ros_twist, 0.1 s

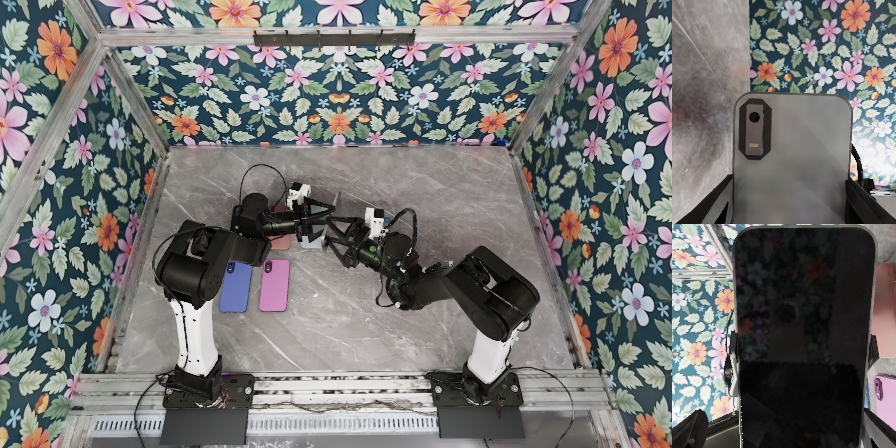R 330 23 173, 55 84 -1, -2 -1 -100, 95. L 379 27 160, 14 -99 -2, 4 -1 100, 72. Camera -121 10 970, 51 0 -86, -1 -100 -1

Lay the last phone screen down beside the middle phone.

right_twist: {linear: {x: -0.028, y: -0.094, z: -0.014}, angular: {x: -0.03, y: 0.07, z: -0.02}}
right_gripper: {position: 0.095}
left_twist: {linear: {x: -0.003, y: 0.036, z: 0.004}, angular: {x: 0.10, y: 0.06, z: 0.12}}
left_gripper: {position: 0.055}
